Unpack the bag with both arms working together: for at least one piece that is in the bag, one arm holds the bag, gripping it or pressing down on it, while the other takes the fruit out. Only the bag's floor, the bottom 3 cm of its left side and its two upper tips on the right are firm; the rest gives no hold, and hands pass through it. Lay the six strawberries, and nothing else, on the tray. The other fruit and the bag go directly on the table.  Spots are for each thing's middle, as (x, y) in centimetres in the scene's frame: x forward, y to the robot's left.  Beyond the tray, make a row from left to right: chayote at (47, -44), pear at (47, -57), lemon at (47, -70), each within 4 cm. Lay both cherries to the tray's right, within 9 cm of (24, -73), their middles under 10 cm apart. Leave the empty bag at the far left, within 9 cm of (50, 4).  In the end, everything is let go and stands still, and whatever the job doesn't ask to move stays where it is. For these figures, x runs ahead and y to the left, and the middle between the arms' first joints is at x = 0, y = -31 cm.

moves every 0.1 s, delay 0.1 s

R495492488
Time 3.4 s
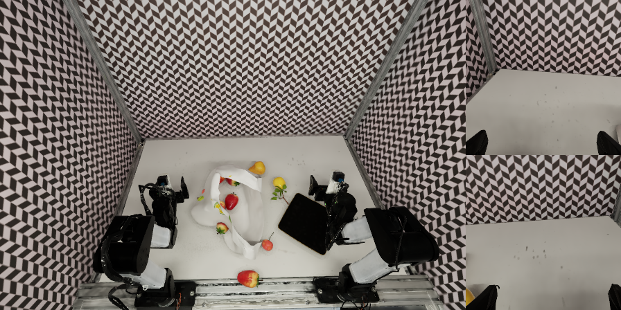C550 R587687374502512599600504498092 L432685371487510599599500514092

R491485476499499500500
R486478466495493498500
R486476464491489496500
R486489465483485493500
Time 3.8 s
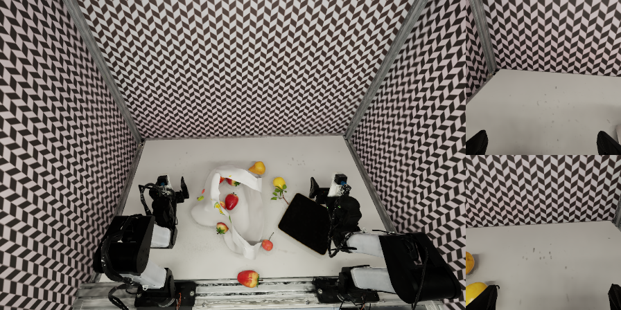C550 R585679367498509600600504502092 L432685371487510599599500514092

R482507465475480491500
R482514468470478490500
R480514466470477490500
R478511463471475491500
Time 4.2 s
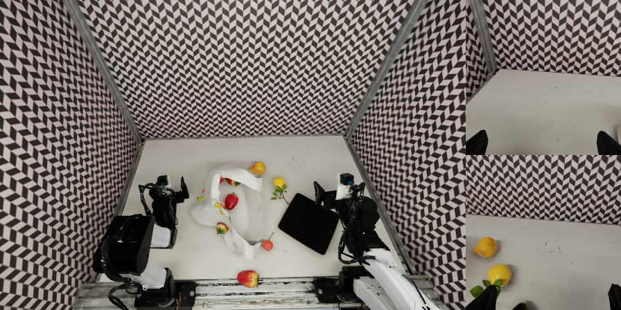C550 R582670357484520597599497517092 L432685371487510599599500514092

R477508460472475492500
R477503458474475492500
R476498456476474493500
R477495455478475494500
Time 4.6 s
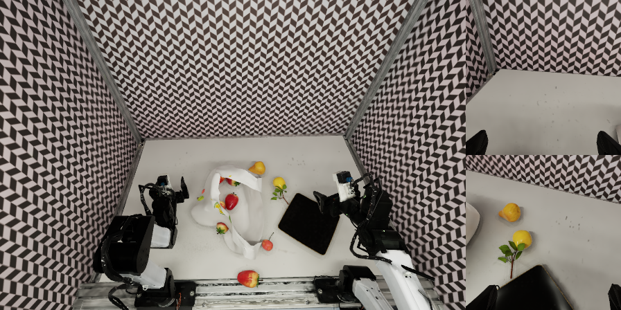C550 R578668348468544584593495538092 L432685371487510599599500514092

R479494456481478495500
R481497461483481496500
R484498465488486498500
R486496470492490499500
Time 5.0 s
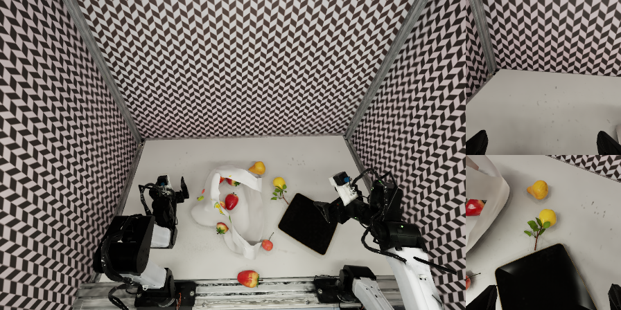C550 R573664338458558569584497554092 L432685371487510599599500514092

R488494475495493500500
R490490480497495500500
R492489484499496500500
R493488486500497500500
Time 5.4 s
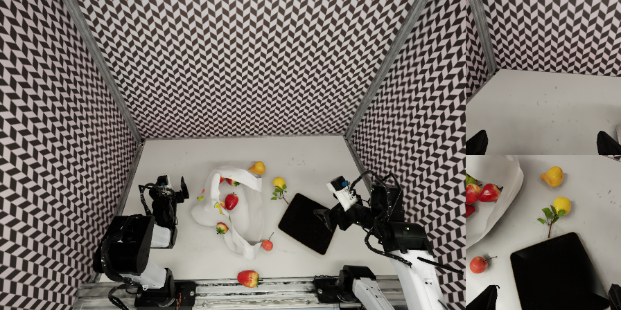C550 R571664332454563563581500559092 L432685371487510599599500514092

R495490487
R496491490
R497490491
R497490492
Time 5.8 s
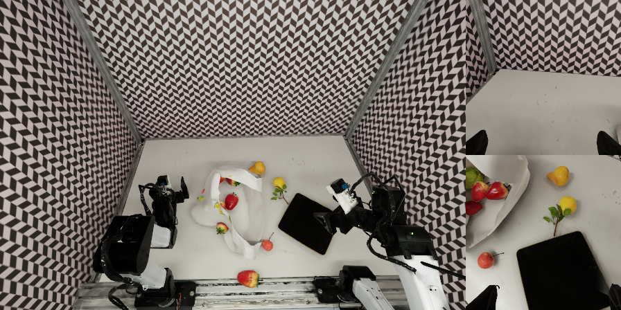C550 R570663329453564561579500561092 L432685371487510599599500514092

R498490493
R499491495
R500492496
R499492497
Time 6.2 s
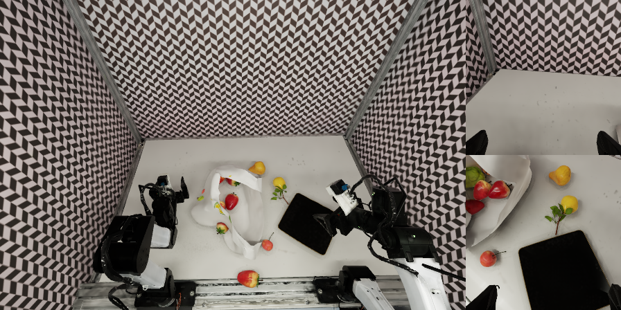C550 R569662328453564561579500561092 L432685371487510599599500514092

R499492497
R499493498
R500496498
hold
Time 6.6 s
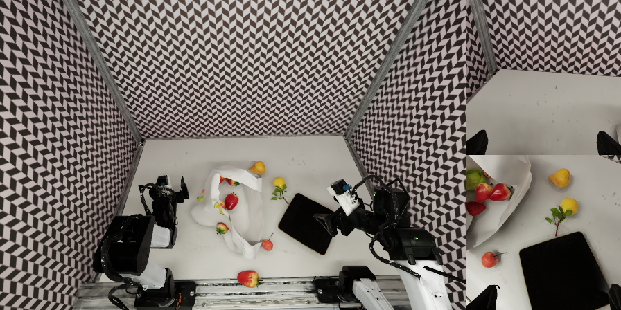C550 R569661327453563562579499561092 L432685371487510599599500514092

hold
hold
hold
hold
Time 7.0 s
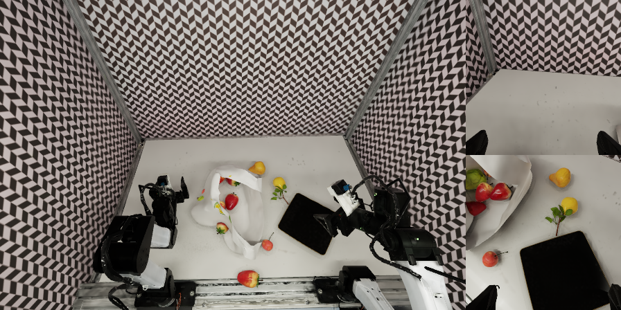C550 R569661327453563562579500561092 L432685371487510599599500514092

R495507512
R491516524
R489524535497502499495
R490532542494506497495
R492530545494509496500
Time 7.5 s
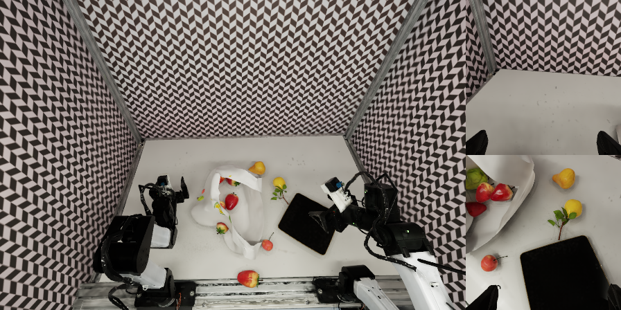C550 R566665332452565559578501563089 L432685371487510599599500514092

R493528545495511496500
R495527545495512495500
R494528543495512495500
R493527543495512495500
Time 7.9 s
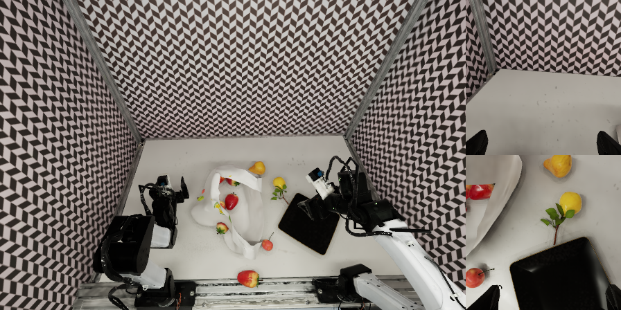C550 R562675344459574553582504557087 L432685371487510599599500514092

R493522543496513495500
R492518545496513495500
R492518545496513495500
R491520544496512494500
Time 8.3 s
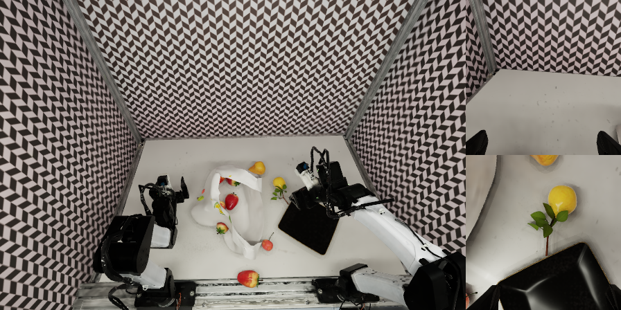C550 R558684355470582548587504549087 L432685371487510599599500514092

R491523541496512494500
R491525540496511495500
R492524537496510495500
R494522534497509496500
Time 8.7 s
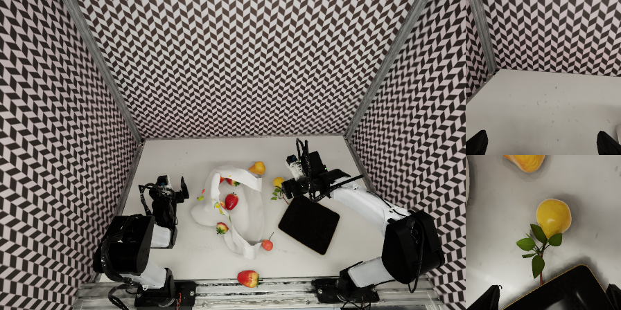C550 R554692367478587544592502540087 L432685371487510599599500514092

R495518528498507496500
R496516522499505497500
R496515517499503498500
R496514514
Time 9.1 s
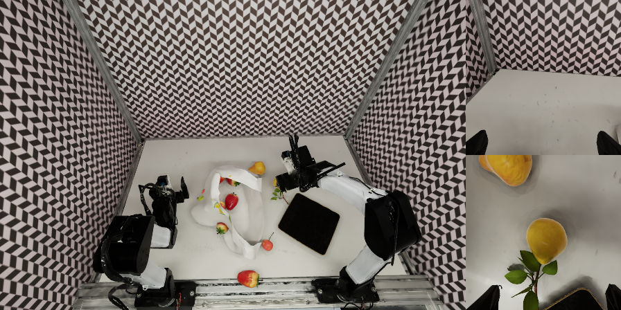C550 R552697374483589543594501535087 L432685371487510599599500514092

R497513512
R497512511
R497511511
R497511511
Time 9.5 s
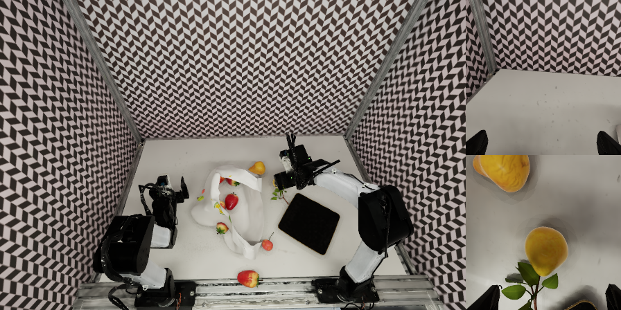C550 R551699377484589542594501534087 L432685371487510599599500514092

R498511510
R499510508
R499510506
R499508505
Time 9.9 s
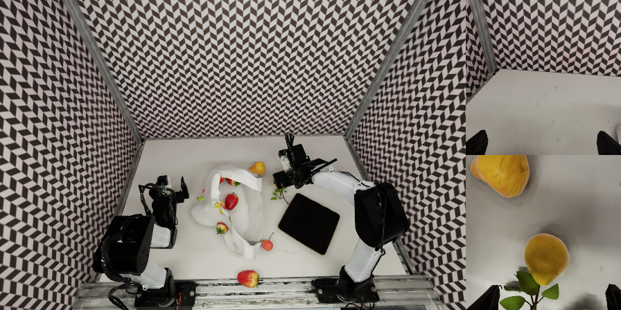C550 R550701379484589542594501534087 L432685371487510599599500514092

R500508505
R500507504
R500507504
R500507504
R500507503
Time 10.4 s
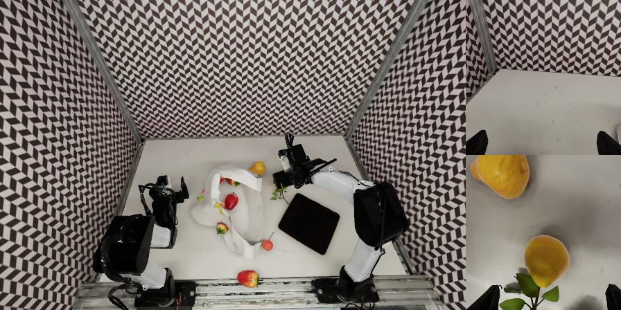C550 R550701380484589542594501534087 L432685371487510599599500514092

R500507502
R500504501
R500502500
hold
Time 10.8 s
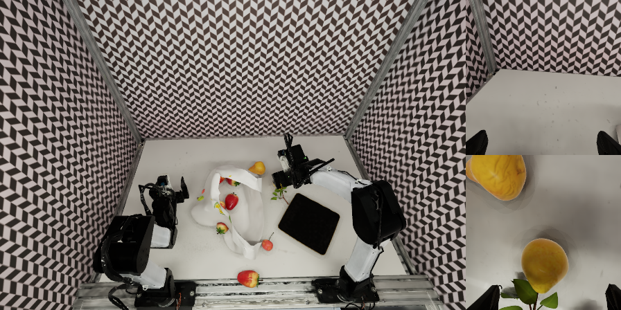C550 R550702381485589543594500533087 L432685371487510599599500514092

hold
R500502499
R500502499
R500502499
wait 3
R498515503499504500500
R496529507498507500500
R496535509497509500500
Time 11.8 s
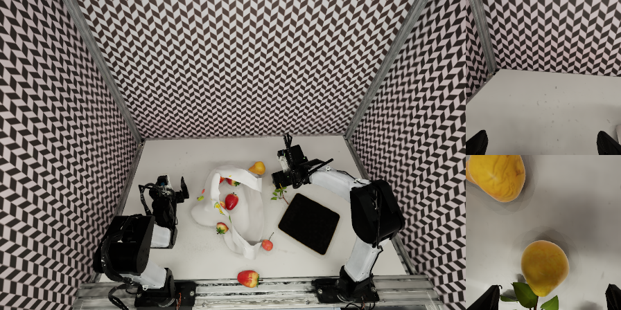C550 R550704381486589543595500532087 L432685371487510599599500514092

R498532509498509500500
R499520510500507500500
R499512511502505501500
R499507510503503501500
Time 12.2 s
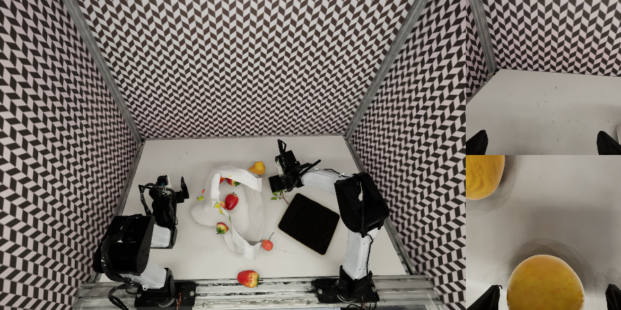C550 R549716383490591539597500525087 L432685371487510599599500514092

R499504509503502501500
R499500506
R500500504
R501499502
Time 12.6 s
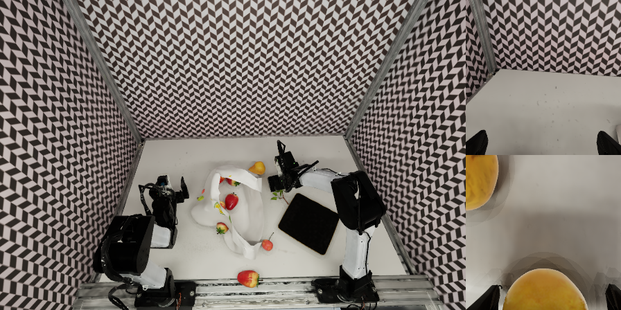C550 R548718384490591541597501524087 L432685371487510599599500514092

R501500501
hold
hold
R501500500500500499460
